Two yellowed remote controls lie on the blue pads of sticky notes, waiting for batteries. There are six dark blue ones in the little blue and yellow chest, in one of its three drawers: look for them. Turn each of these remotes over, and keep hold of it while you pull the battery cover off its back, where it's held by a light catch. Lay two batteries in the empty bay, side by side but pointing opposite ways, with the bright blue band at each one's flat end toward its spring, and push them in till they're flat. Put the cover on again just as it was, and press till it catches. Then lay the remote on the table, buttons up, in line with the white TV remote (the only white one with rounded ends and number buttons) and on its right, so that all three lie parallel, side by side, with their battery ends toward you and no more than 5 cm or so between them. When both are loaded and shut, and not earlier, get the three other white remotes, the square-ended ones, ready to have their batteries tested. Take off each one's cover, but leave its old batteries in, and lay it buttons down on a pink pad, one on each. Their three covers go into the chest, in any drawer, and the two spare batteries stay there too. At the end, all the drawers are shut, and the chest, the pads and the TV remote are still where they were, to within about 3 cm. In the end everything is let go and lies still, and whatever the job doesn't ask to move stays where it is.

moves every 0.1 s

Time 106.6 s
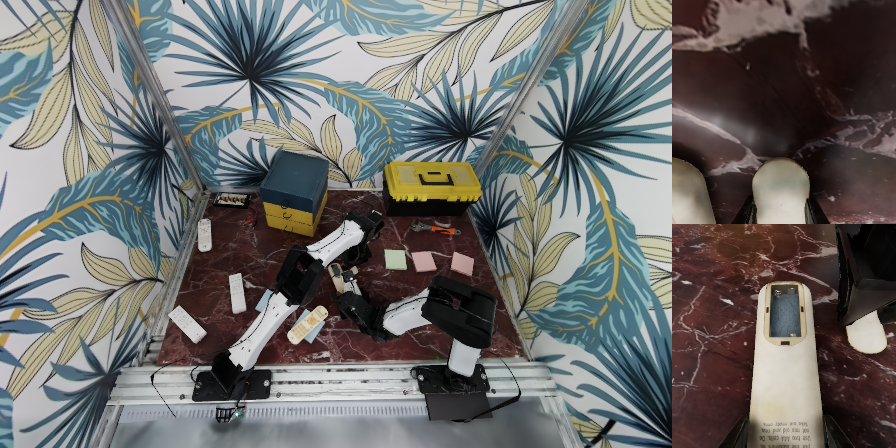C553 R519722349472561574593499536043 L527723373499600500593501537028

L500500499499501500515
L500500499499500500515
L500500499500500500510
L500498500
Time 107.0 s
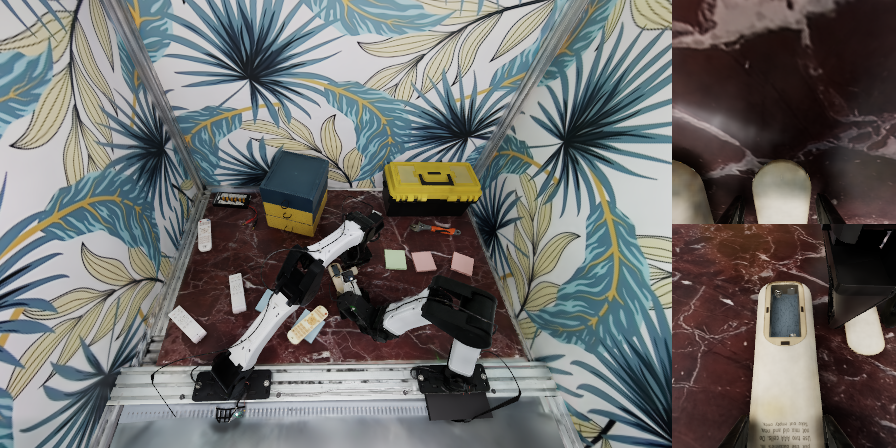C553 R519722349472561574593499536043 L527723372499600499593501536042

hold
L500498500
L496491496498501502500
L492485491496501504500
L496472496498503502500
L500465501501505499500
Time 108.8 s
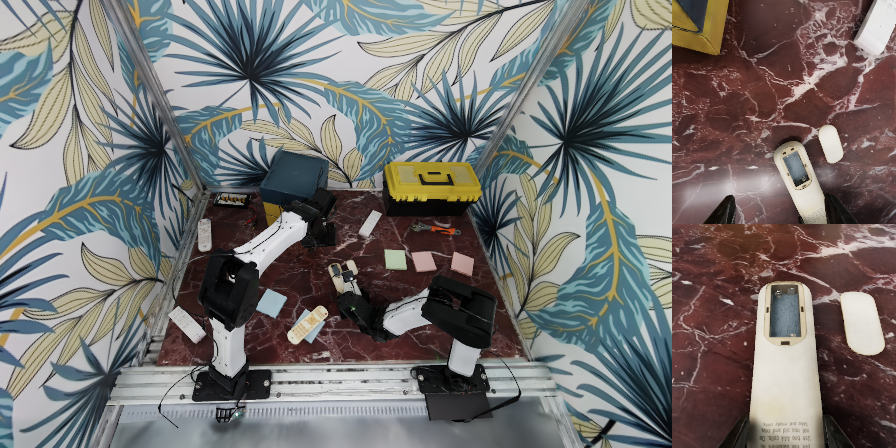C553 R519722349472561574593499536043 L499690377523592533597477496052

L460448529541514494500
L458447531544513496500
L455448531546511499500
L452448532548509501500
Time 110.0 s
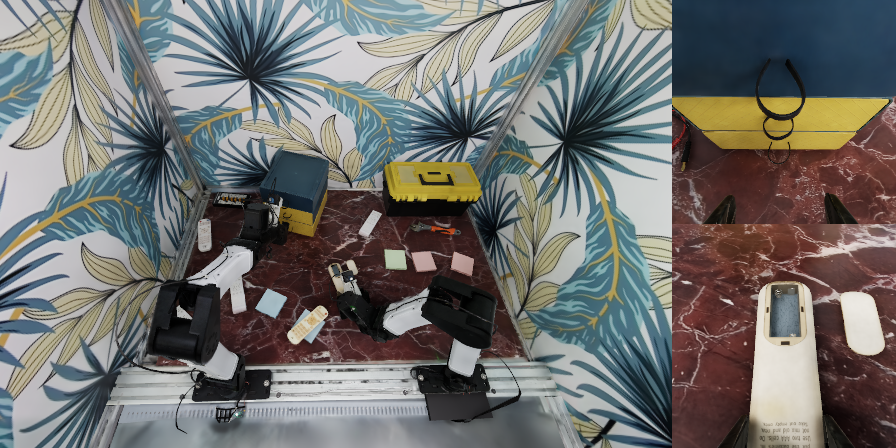C553 R519722349472561574593499536043 L464686392520559578597499476052

L501469514511501499500
L500473512510501499500
L500473512510501499500
L500473512510501499500
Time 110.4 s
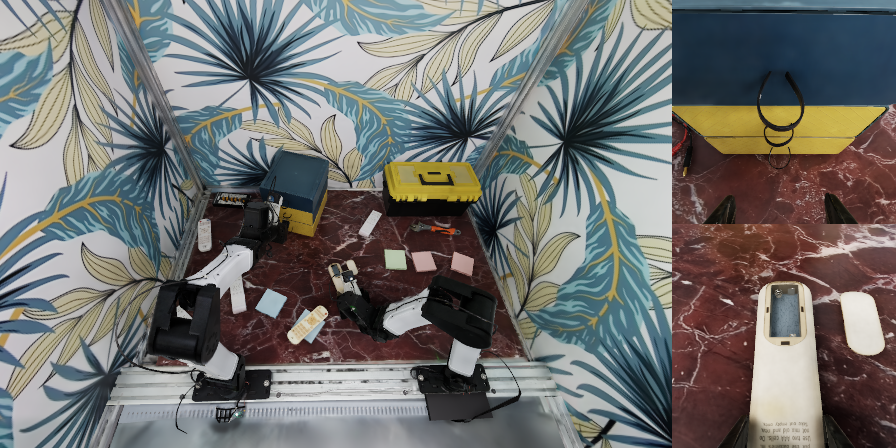C553 R519722349472561574593499536043 L464684393521557579597499476052

L500475511510500499500
L500481508507500499500
L500488504505500499500
L500492501
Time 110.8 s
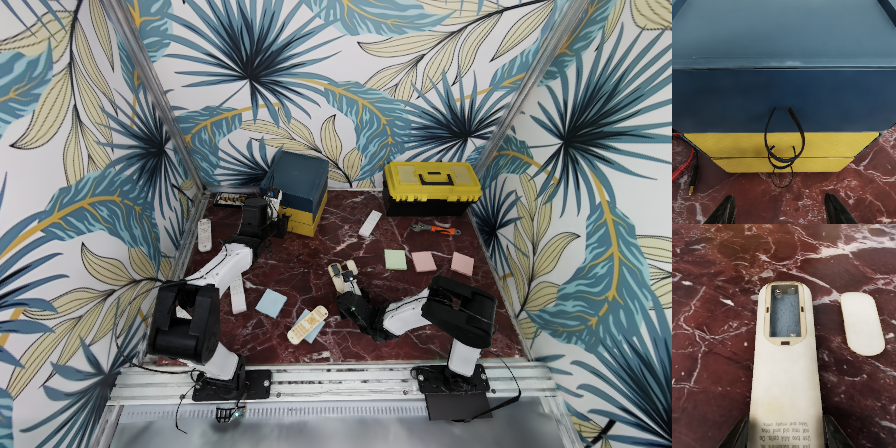C553 R519722349472560574593499536043 L464680396521552583597500475052

L500495500
L500497498
L500499498
L500499498
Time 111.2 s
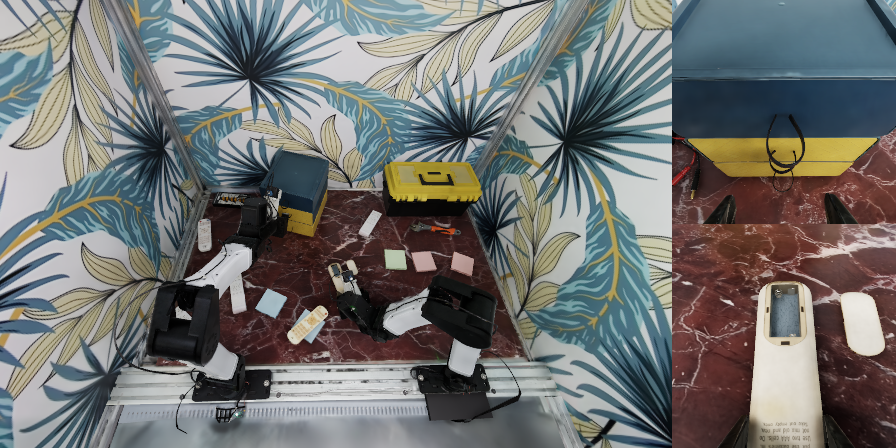C553 R519722349472560574593499536043 L464678396521551584597500475052

L500501498
L500503498
L500503499
L500503499
L500504499
L500504499
L500504499
L500504499
L500503499
L500503499
L500503499
L500503499
L500503499
L500502499
L500502499
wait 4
L504499509
L508499519
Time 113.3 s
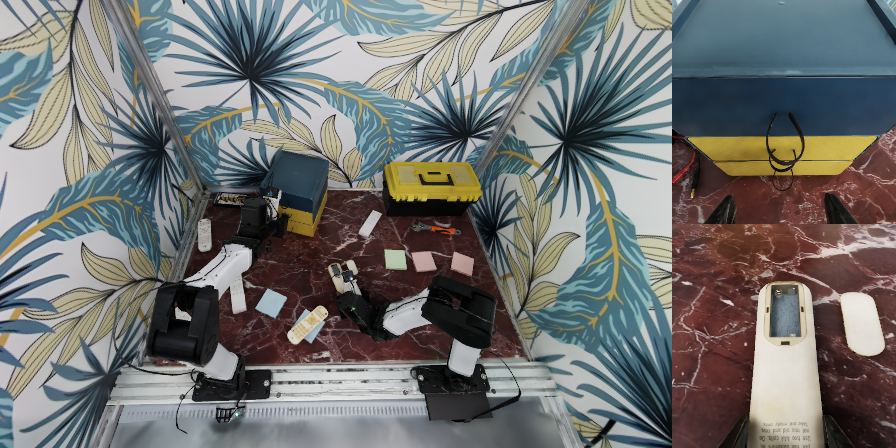C553 R519722349472560575593499536043 L464679396521551583597500475052

L511499528
L511499533
L510501527
L508501522
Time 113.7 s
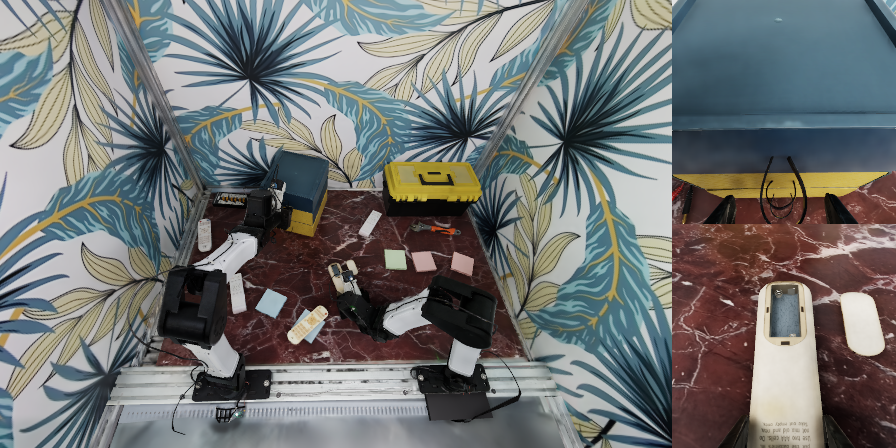C553 R519722349472560575593499536043 L467679404522551583597500474052

L505500514
L503500510
L503500507
L502499507
L502499507
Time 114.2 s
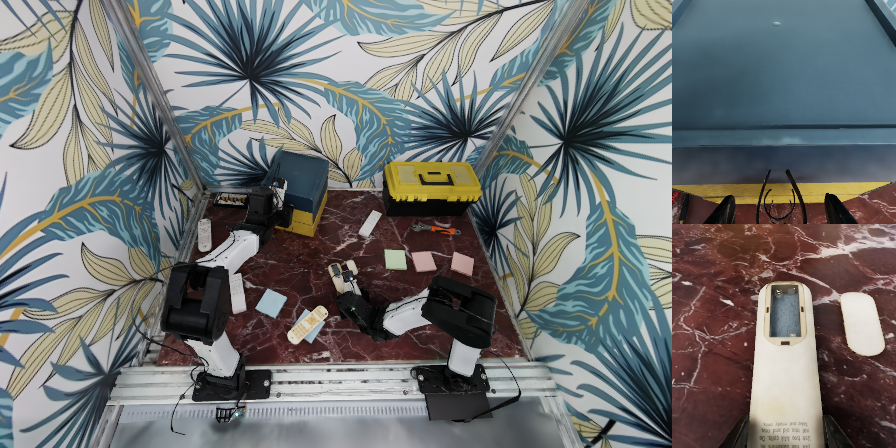C553 R519722349472560575593499536043 L467679405522551583597500474052

L502499507
L502500505
L500501503
hold
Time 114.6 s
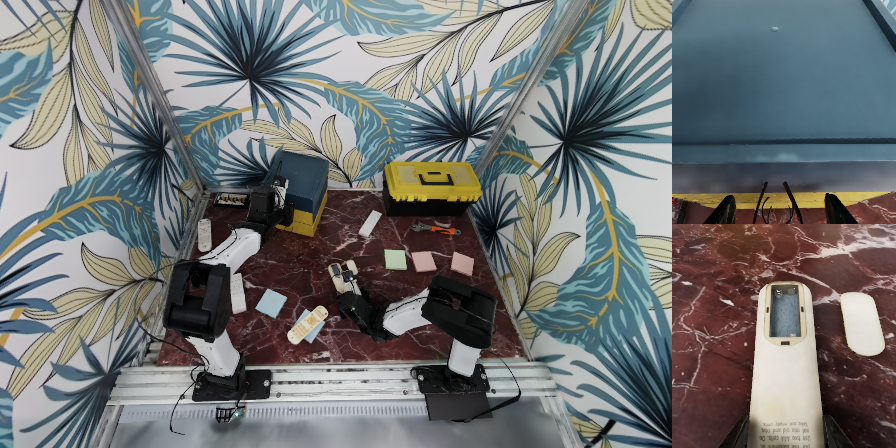C553 R519722349472560575593499536043 L468679407522551583597500475052

hold
hold
hold
hold
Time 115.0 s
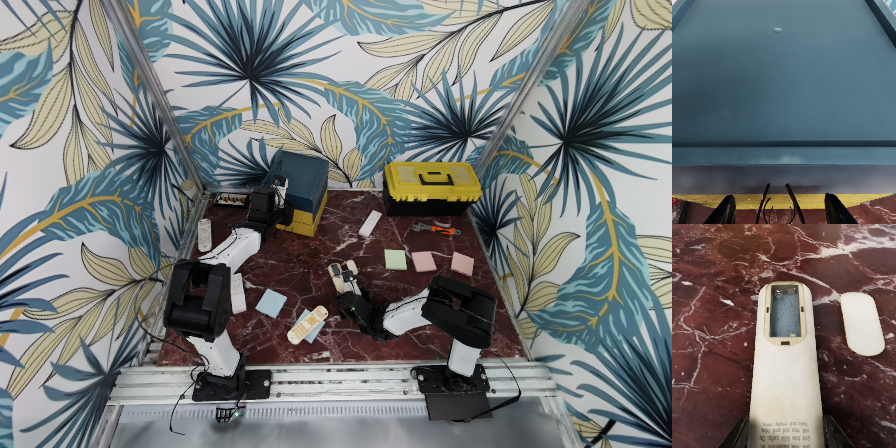C553 R519722349472560575593499536043 L468679407521551583597500475052

L500500500500500500460
L500500500500500500460
L500500500500500500467
L500500500500500500476
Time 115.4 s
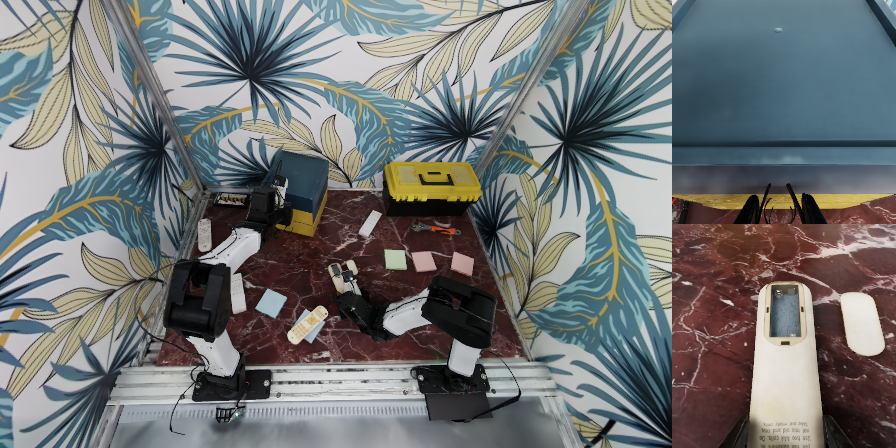C553 R519722349472560575593499536043 L468679407521551583597500475026

L500500500500500500475
L500500500500500500475
L498527488490500502490
L495554475480500505490
L494546471483500504490
L492538467486500503490
L489538456486500503490
L488539447485501503490
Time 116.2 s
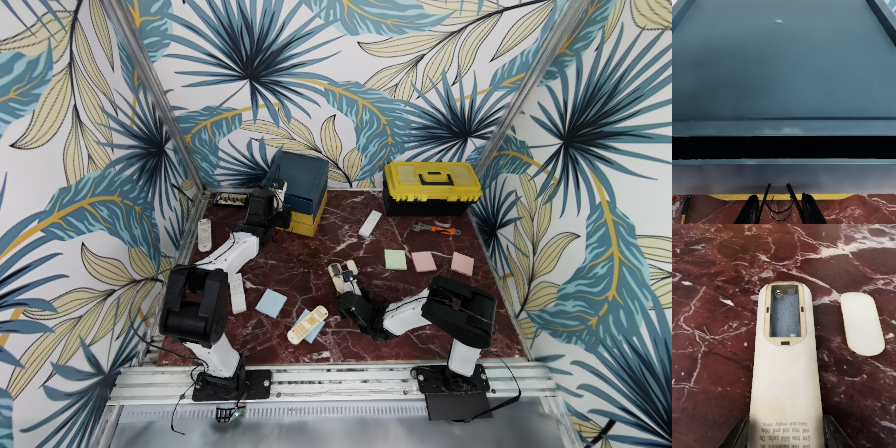C553 R519722349472560575593499536043 L467679402521551584597500476026

L489539449485501503490
L490538454486501503490
L492525465491501502490
L494514473495501501490
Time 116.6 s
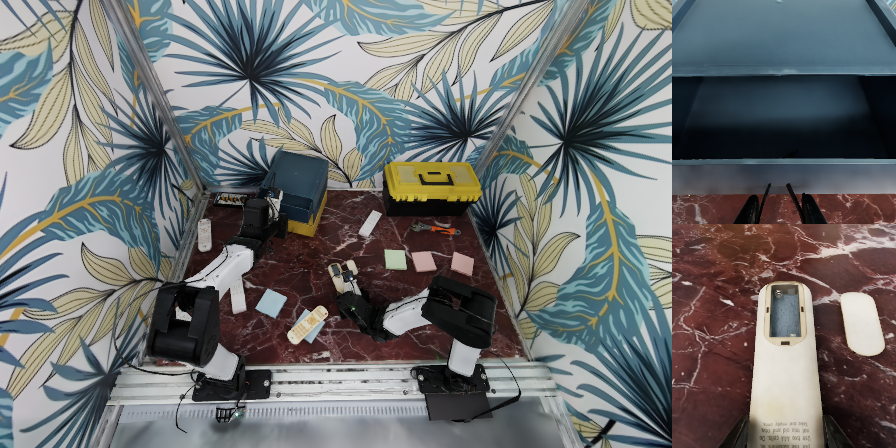C553 R519722349472560575593499536043 L465679394520551584597500476026

L495515478494501501490
L496516482493501502490
L498507490497501501490
L499499495500501500490
L499499495
L499499494
L499499494
L499499494
L499500494
L499499494
L499499495
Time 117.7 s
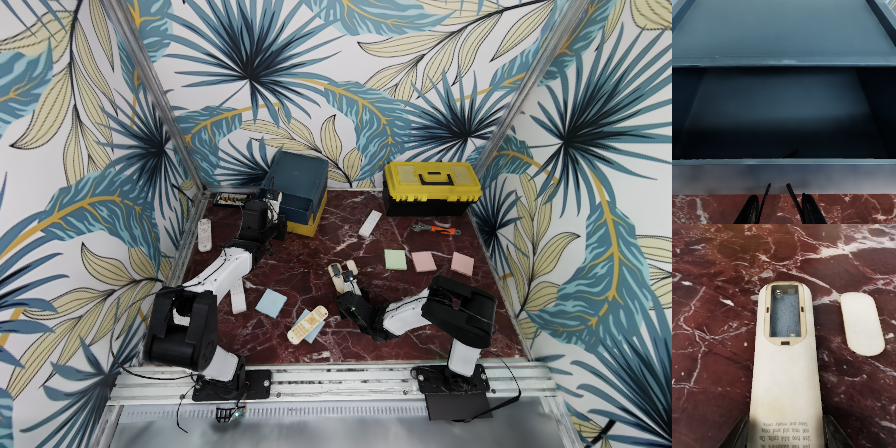C553 R519722349472560575593499536043 L465679393520551584597500476026

L499500495
L499500496
L500500497
L500500499
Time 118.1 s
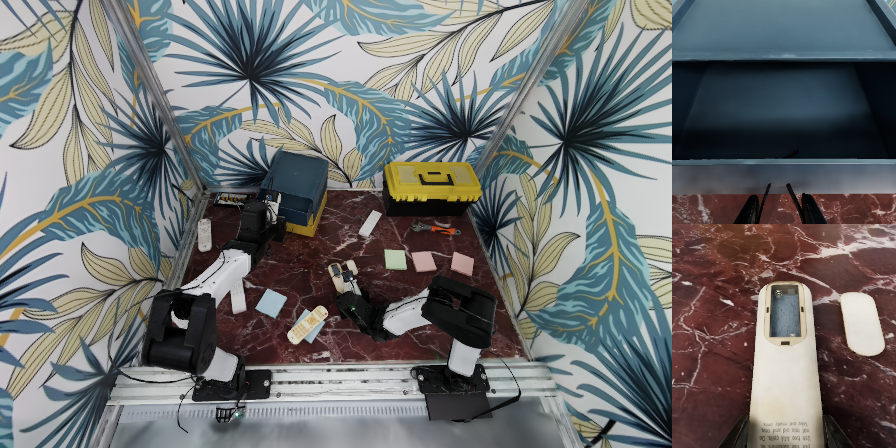C553 R519722349472560575593499536043 L464679392520551583597500476026

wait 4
L499524489490501502490
L496549477481500504490
L499540489484500503490
L503531502488500503490
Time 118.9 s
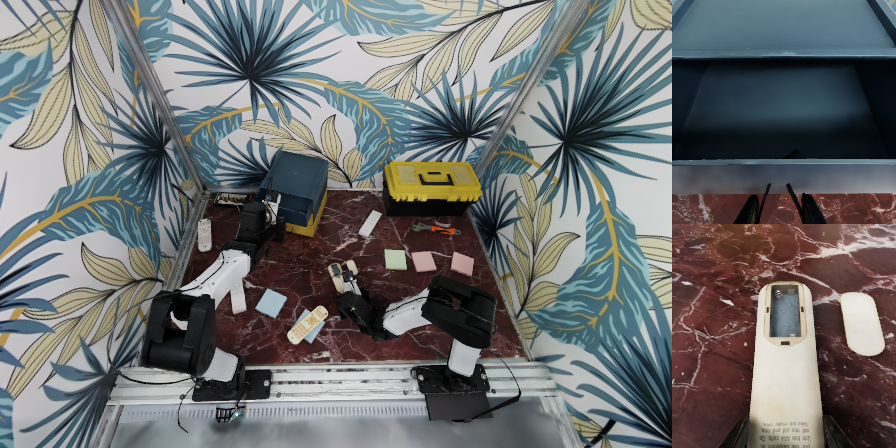C553 R519722349472560575593499536043 L464679392521552583597500476026

L505530514489500503490
L508530523489500503490
L507532526489500503490
L507534525488499503490
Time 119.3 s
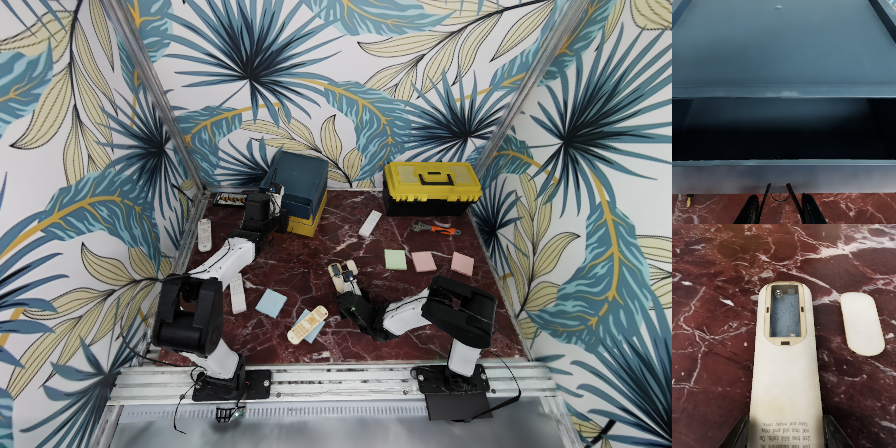C553 R519722349472560575593499536043 L466679400521552583597500475026

L507535520488499503490
L506535516488499503490
L503534507489499503490
L502533501490499502490
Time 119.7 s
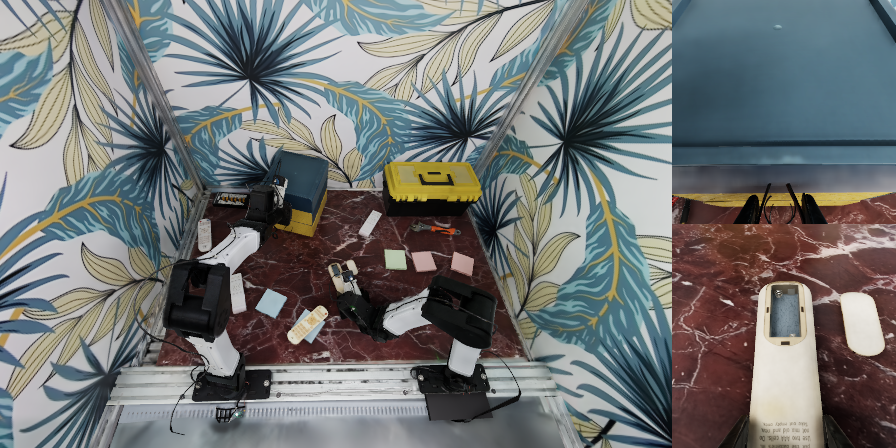C553 R519722349472560575593499536043 L467679407522552582597500475026

L502516501496499501490
L503499506502499500490
L503500506502499500527
L503500505501499500527
L503501505501499500524
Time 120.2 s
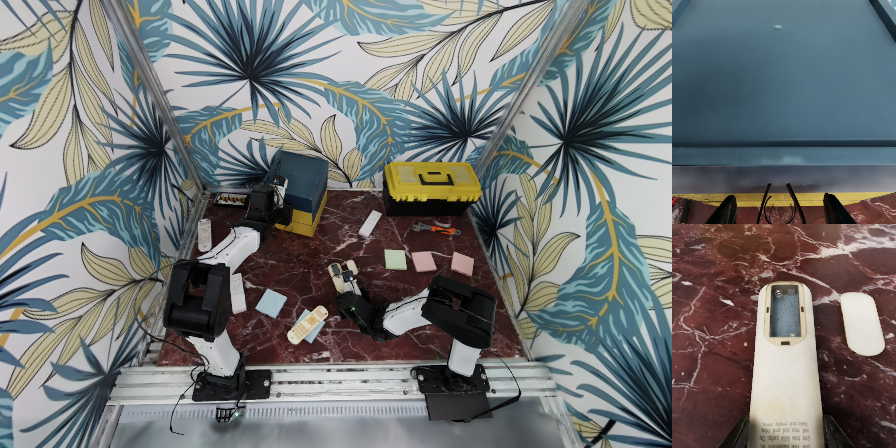C553 R519722349472560575593499536043 L467679407522552582597500475051

L503500505
L503500505
L503500505
L502500506
L501500506
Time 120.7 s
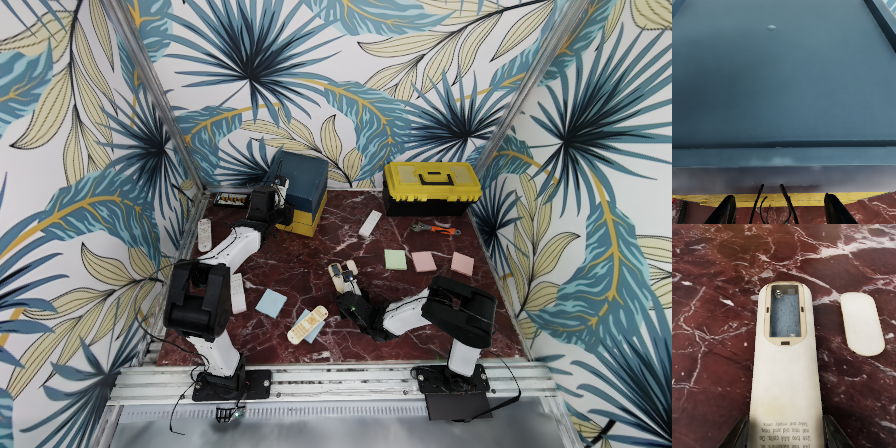C553 R519722349472560575593499536043 L468679407522552582597500474052

L500500506
L500500504
L499499503
L499498502
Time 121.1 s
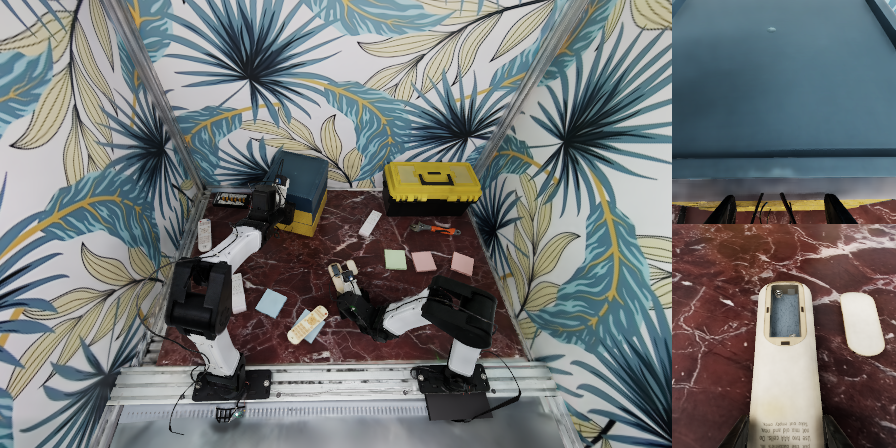C553 R519722349472560575593499536043 L469679408522552583597500474052

L499499501
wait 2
L497504493
L495508486498499500500
L492507477
L490503469
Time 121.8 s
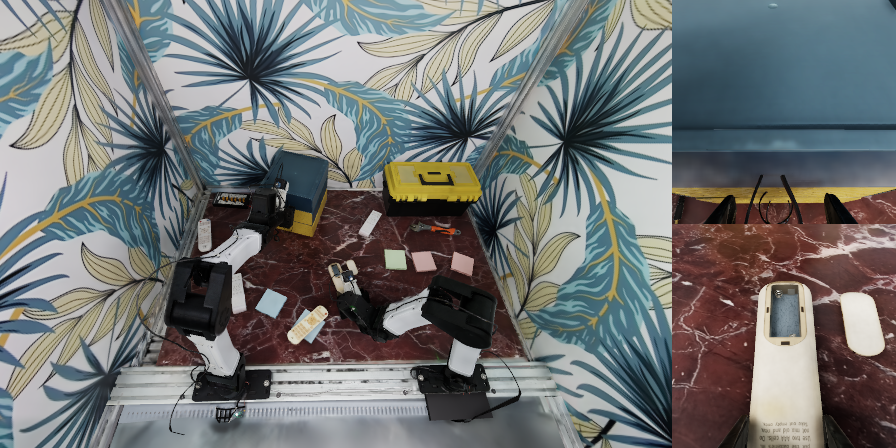C553 R519722349472560575593499536043 L468683405521554582597500475052

L491489469504500499500
L492479473509500498500
L493484480514500497500
L494492486518500496500
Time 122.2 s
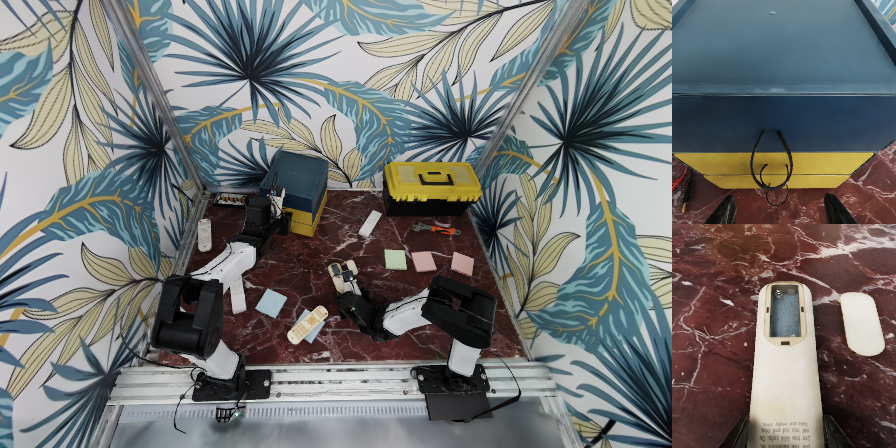C553 R519722349472560575593499536043 L467679398522547586597500475052

L494507487518500496500
L494515488518500495500
L494517488518500496500
L493521488517500496500
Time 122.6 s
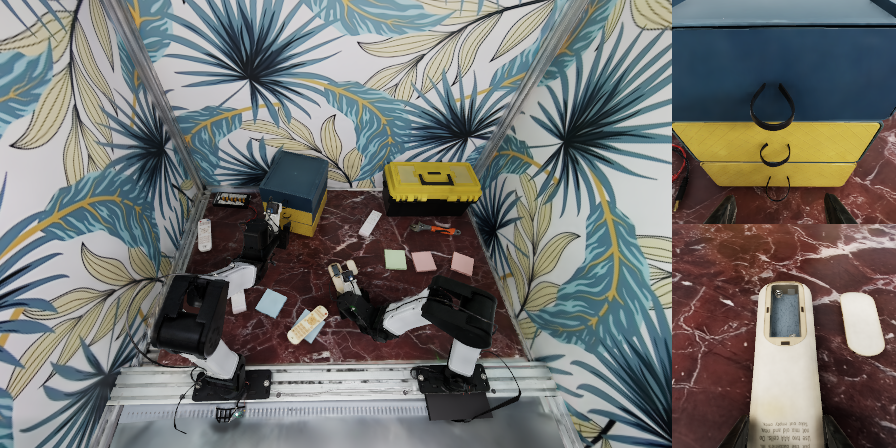C553 R519722349472560575593499536043 L465688393522534591597501476052

L495527495511500497500
L498529503506501498500
L502513514504501499500
L504502518502502499500
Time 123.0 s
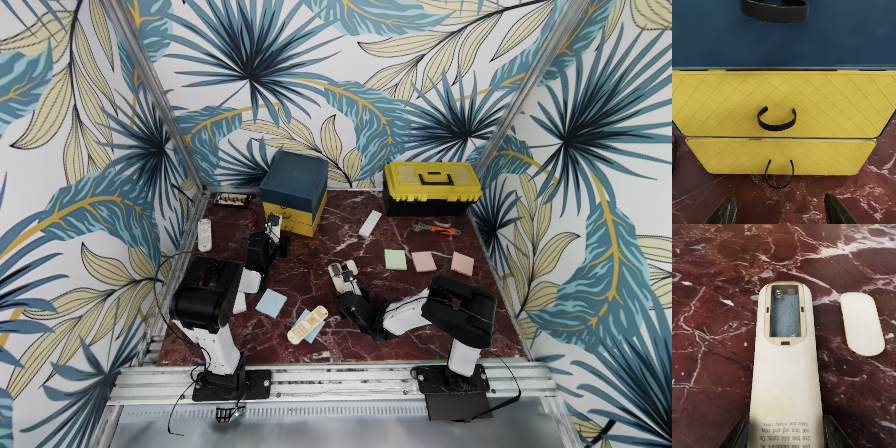C553 R519722349472560575593499536043 L465699395521532592597501477052

L504490515503502499500
L503490508503502499500
L501502498
L500507495497502500500
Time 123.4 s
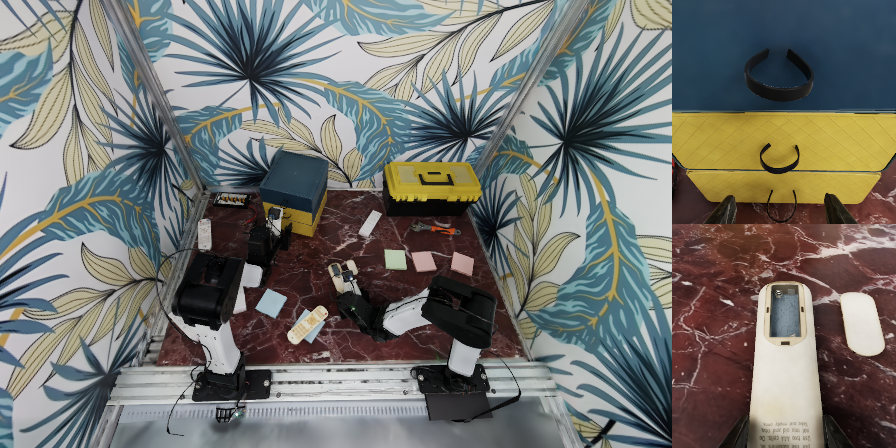C553 R519722349472560575593499536043 L465695399522527594597501477052

L500507495497502500500
L500507495497502500500
L500507495
L500507495
L499507495
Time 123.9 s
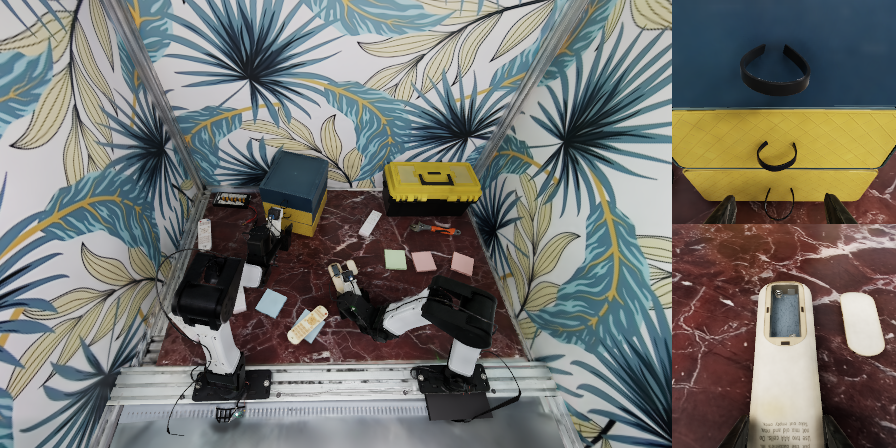C553 R519722349472560575593499536043 L466695398523528593597500476052

L499506496
L499503498
hold
hold
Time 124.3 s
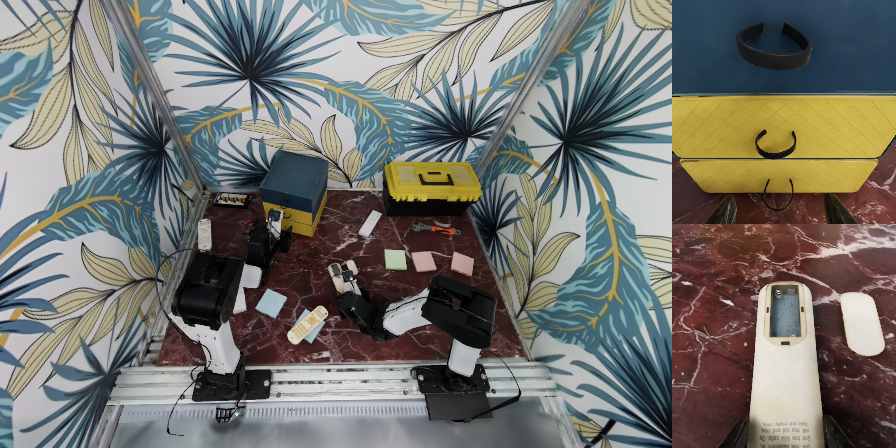C553 R519722349472560575593499536043 L465697398523530593597500475052

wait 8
L501499509
L503499518
L505498527
L507500532
L506503526
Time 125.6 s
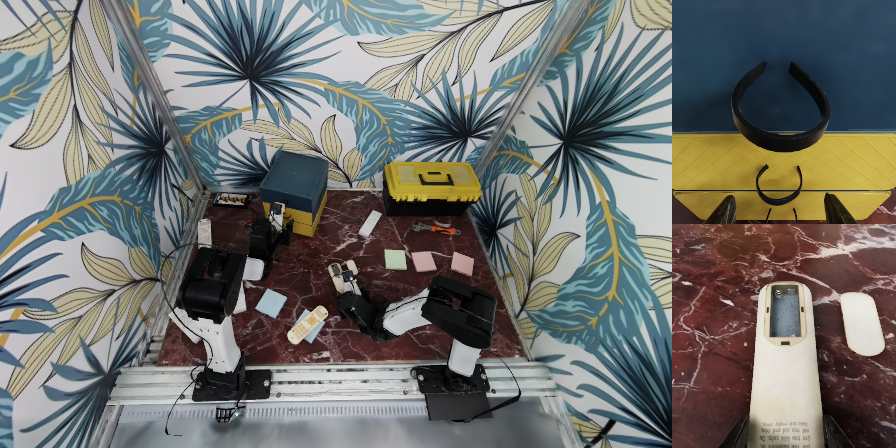C553 R519722349472560575593499536043 L466695405523528593597500475052

L506504520
L504505512
L504505508
L503505505
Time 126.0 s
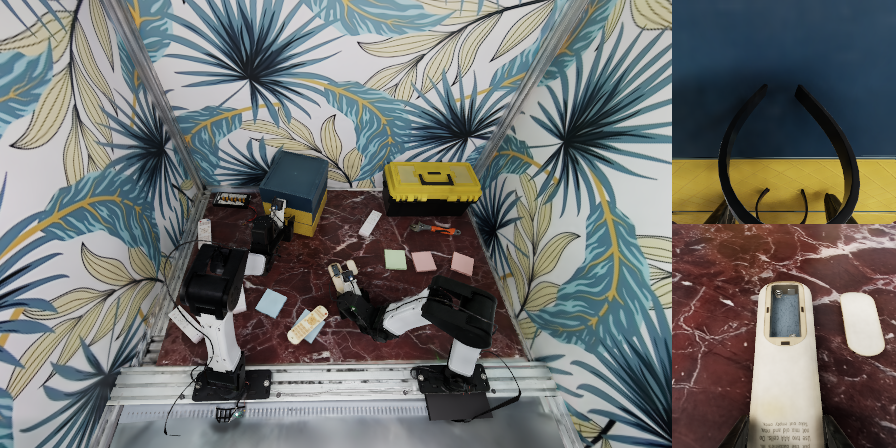C553 R519722349472560575593499536043 L467695407523529593597500475052

L503505505
L502504505
L503504505
L502503504
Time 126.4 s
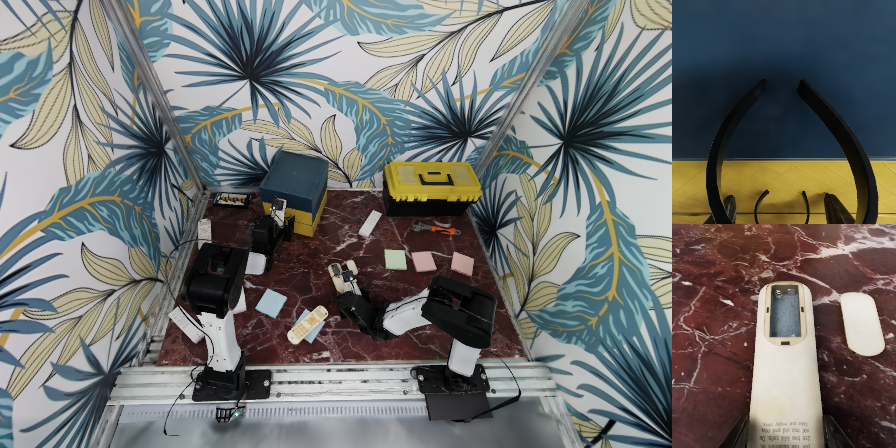C553 R519722349472560575593499536043 L467696408523529593597500475052

L501501502
hold
hold
hold
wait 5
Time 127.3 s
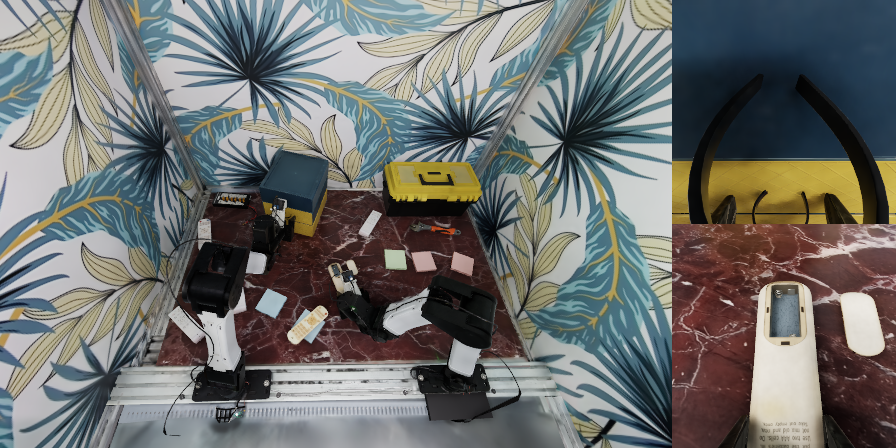C553 R519722349472560575593499536043 L467697409523530592597500475052

L500499501501500500460
L500499501501500500460
L499499501501500500467
L499499500501500500473
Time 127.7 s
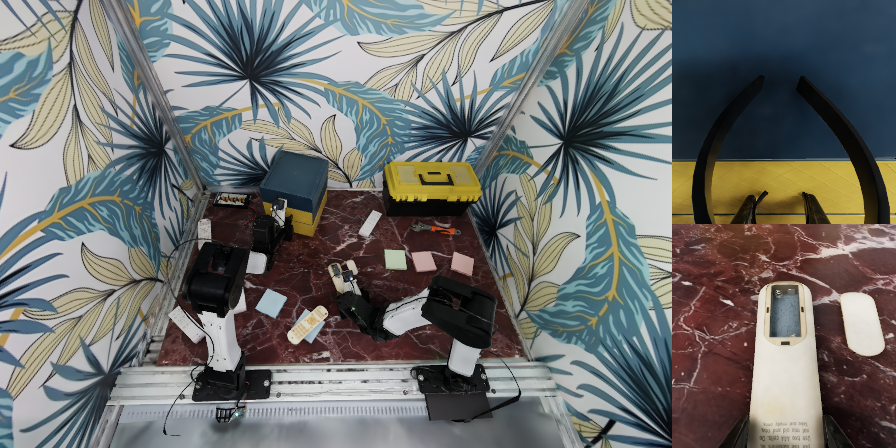C553 R519722349472560575593499536043 L467697409523530593597500476029

L500499500501500500473
L500500500501500500473
L497526489491500502490
L495552477481500504490
L494565472476500505490
L493578466472500506490
L491569462475500505490
L490559459479500504490
L488560447477500504490
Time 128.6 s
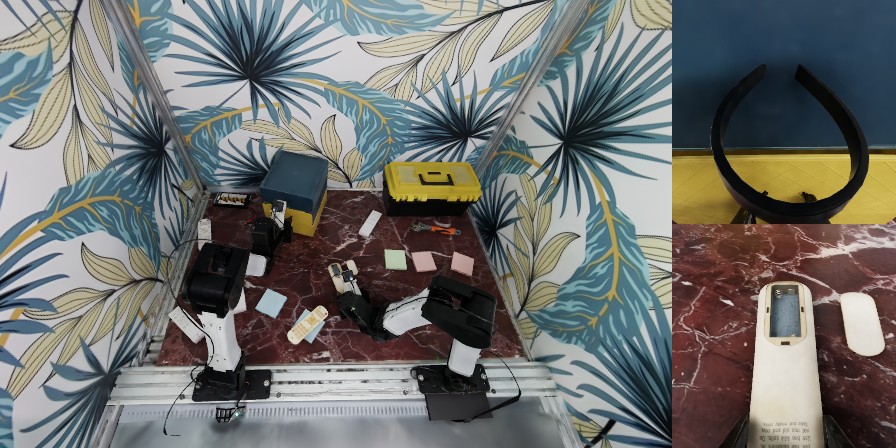C553 R519722349472560575593499536043 L467697406523528593597500476029

L487561440475500505490
L488557443477500504490
L489553449478500504490
L491529464488501502490
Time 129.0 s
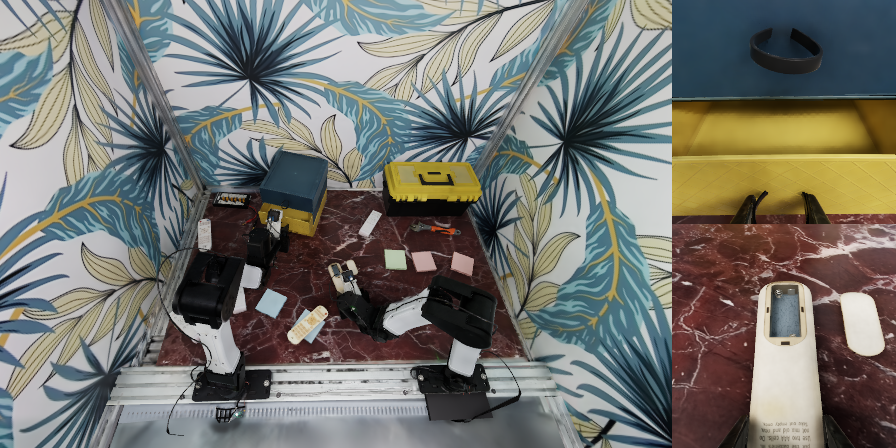C553 R519722349472560575593499536043 L465697397523528593597500476029

L493505477498501501490
L494510482495501501490
L495516485492501502490
L497507492495501501490
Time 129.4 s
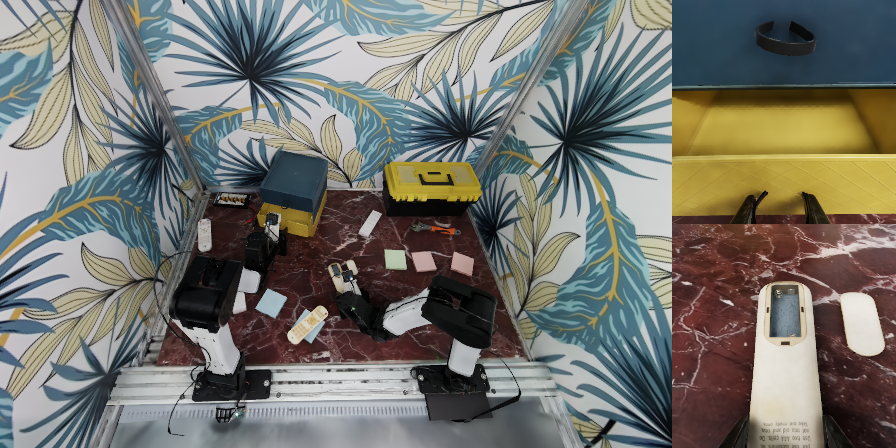C553 R519722349472560575593499536043 L464697395523528593597500476029

L498498496499501500490
L498498496
L498499496
L498499496
L498498496
L498499496
L498499496
L498499496
L498499496
L499499496
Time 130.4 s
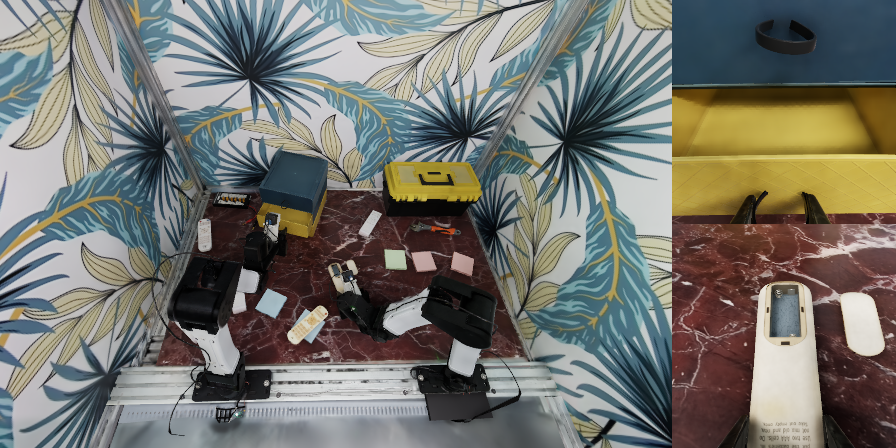C553 R519722349472560575593499536043 L464697394523529593597500476029

L499499497
hold
hold
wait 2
L497535485486499503490
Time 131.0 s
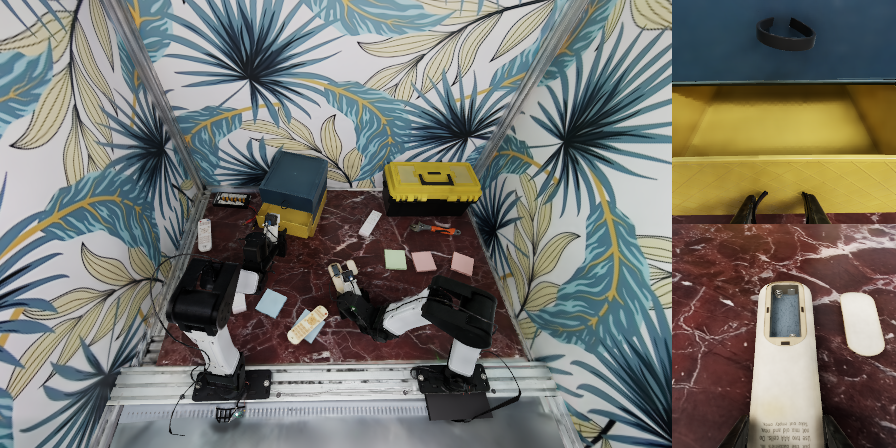C553 R519722349472560575593499536043 L464697393524529593597500476029

L494570470472499506490
L497562483476499505490
L501552498481499504490
L504552508481499504490
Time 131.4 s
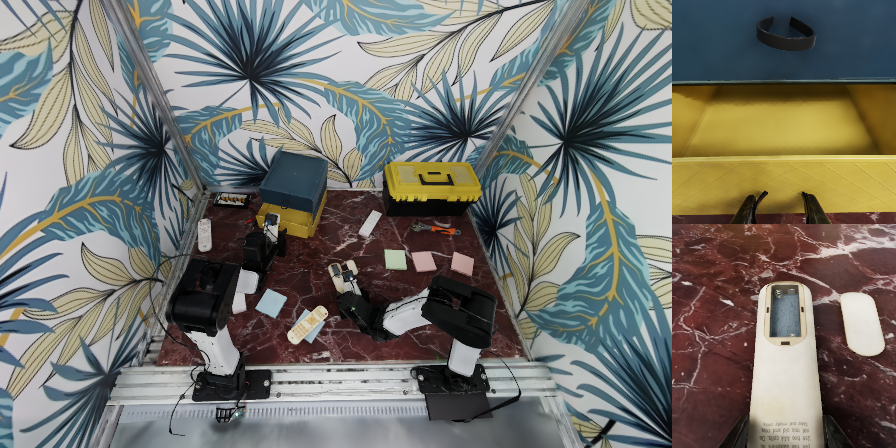C553 R519722349472560575593499536043 L464697395524530592597499475029

L506552516481500504490
L506554518481499504490
L506555517481499504490
L505555512481499504490
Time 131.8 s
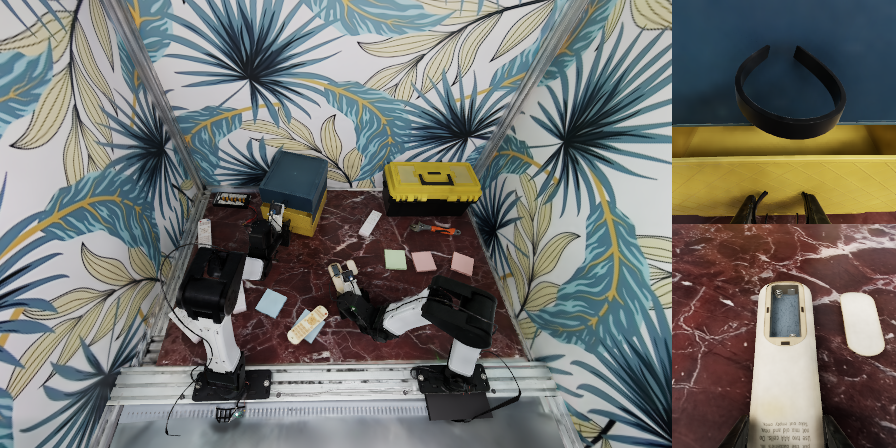C553 R519722349472560575593499536043 L466697405524530592597499475029

L504555509482499504490
L501550501483499504490
L500546496484498504490
L500522498493498502490
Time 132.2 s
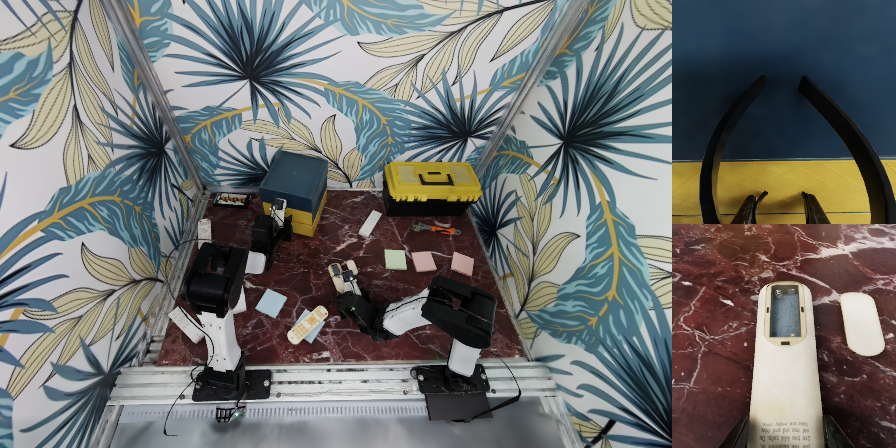C553 R519722349472560575593499536043 L467697408525530592597499474029

L502498504502499500490
L501499504502498500525
L501500504501498500525
L501500504501498500522
L502500504
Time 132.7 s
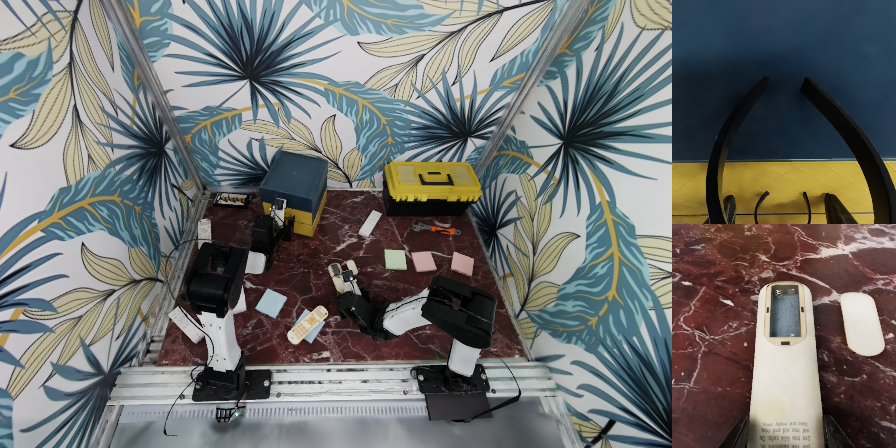C553 R519722349472560575593499536043 L467697408524530592597500475052

L502500504
L502500504
L502500504
L502500504
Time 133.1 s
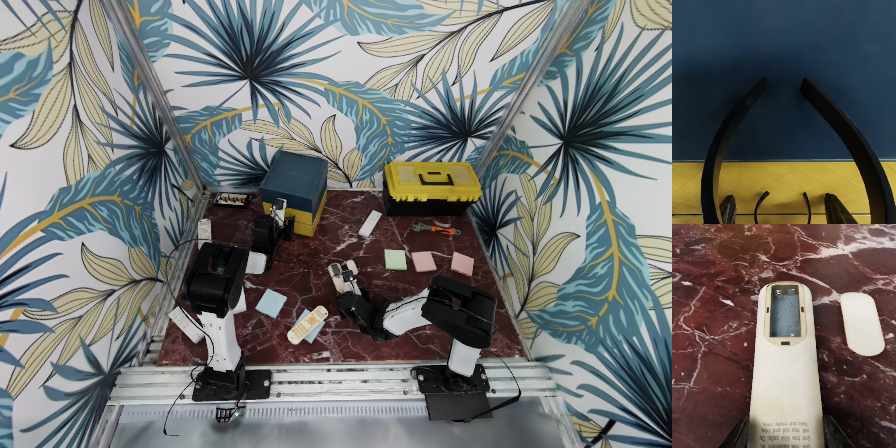C553 R519722349472560575593499536043 L467696409523530593597500476052

L502500504
L501501503
L500502502
L500503501
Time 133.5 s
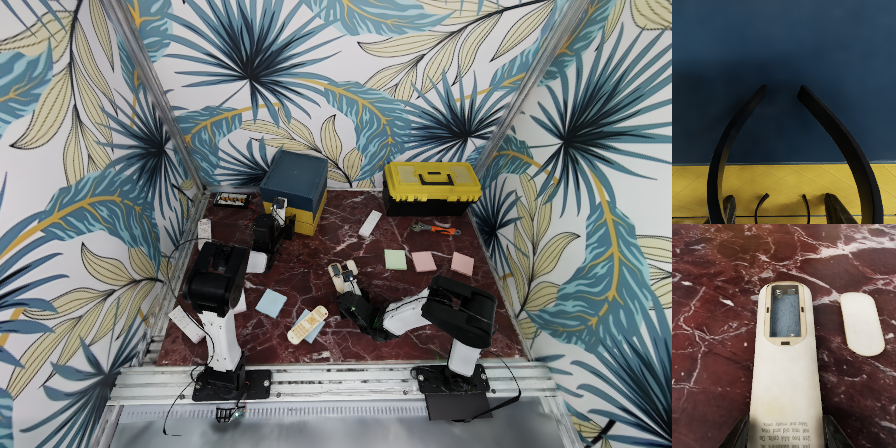C553 R519722349472560575593499536043 L467696409523529593597500476052

L500503500
L500502500
L500502499
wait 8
L497504491
L495507483498500501500
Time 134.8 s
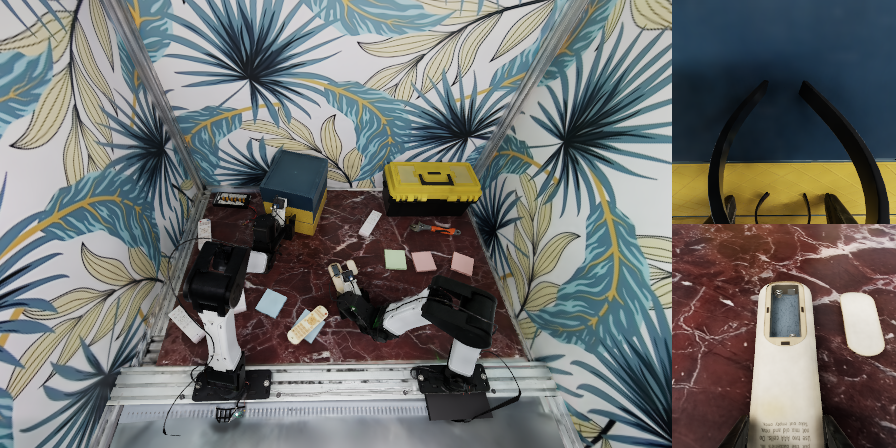C553 R519722349472560575593499536043 L467697409523529593597500476052

L492504474
L491496468500501500500
L490491466504501500500
L490493466506500500500
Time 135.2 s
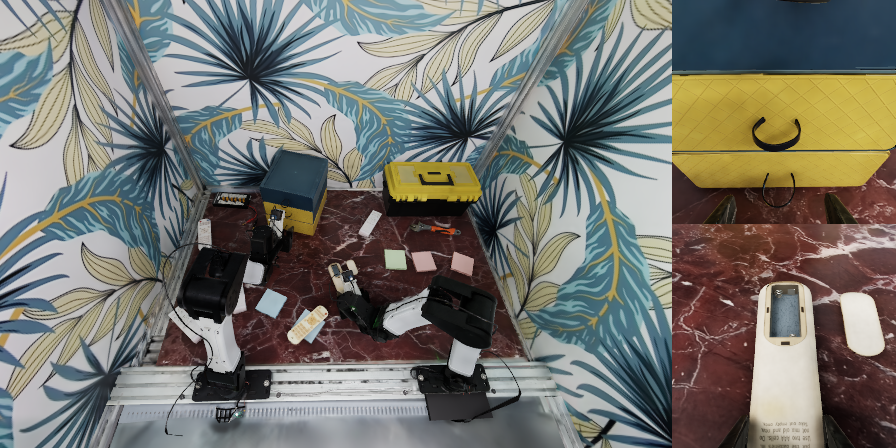C553 R519722349472560575593499536043 L466702399523534591597499476052

L489526467499500502500
L489555469493500503500
L493552490491500503500
L498544507491500504500
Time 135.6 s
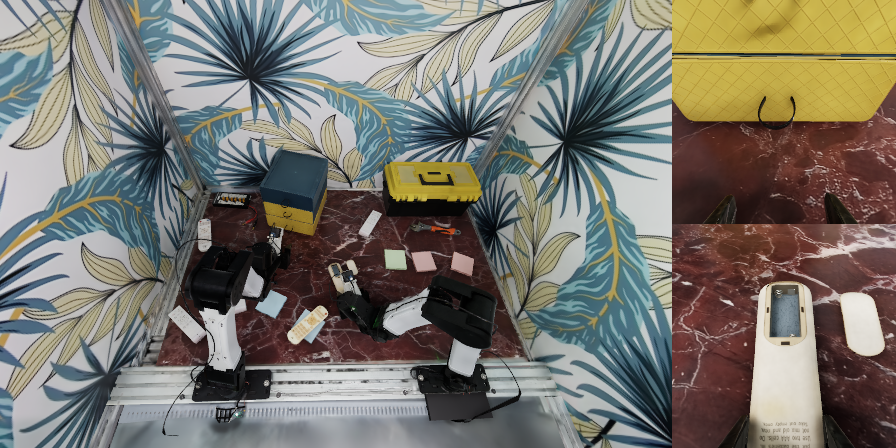C553 R519722349472560575593499536043 L464718391522543588597498477052

L502512520498501502500
L504491526504501501500
L502493514503501501500
L500502502
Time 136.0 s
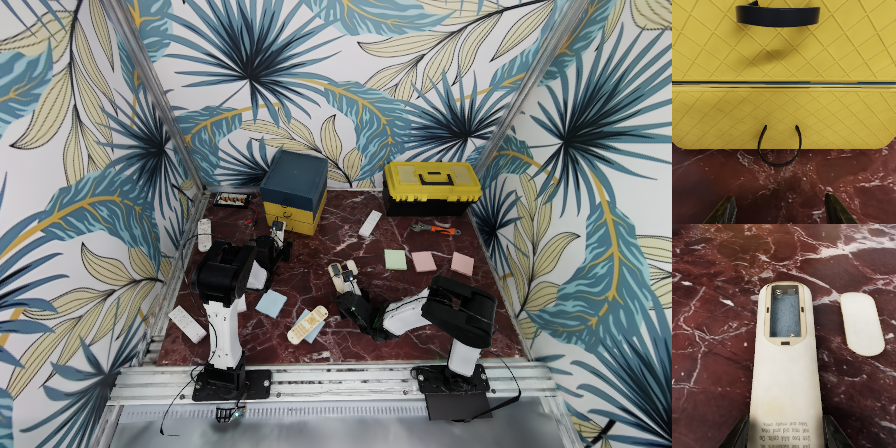C553 R519722349472560575593499536043 L465716398522540589597499477052

L499507497497501502500
L499506497498501502500
L499506497498501502500
L498505497
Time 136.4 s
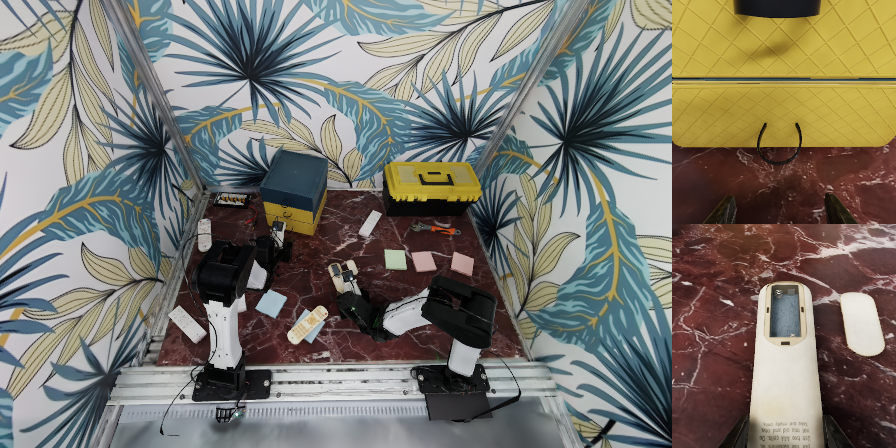C553 R519722349472560575593499536043 L465717398522540589597499477052

L499505497
L500505497
L499504497
L499503498
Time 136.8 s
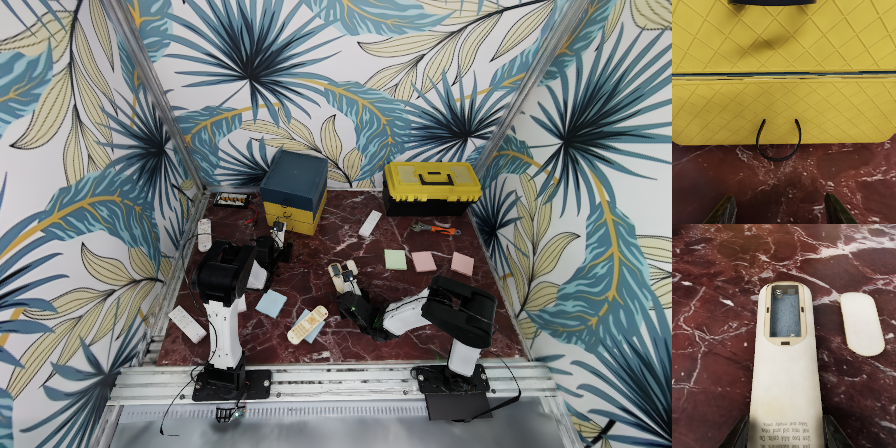C553 R519722349472560575593499536043 L465717398522541589597500476052

L499502498
L499502498
L499502499
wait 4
L501502509498500500500
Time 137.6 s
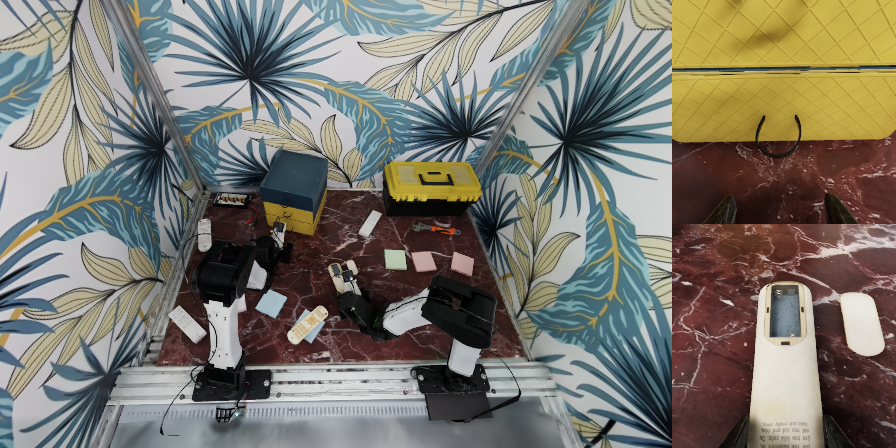C553 R519722349472560575593499536043 L465718397522542588597500476052

L504503519497500500500
L507501529
L509496534
L508494528502500499500
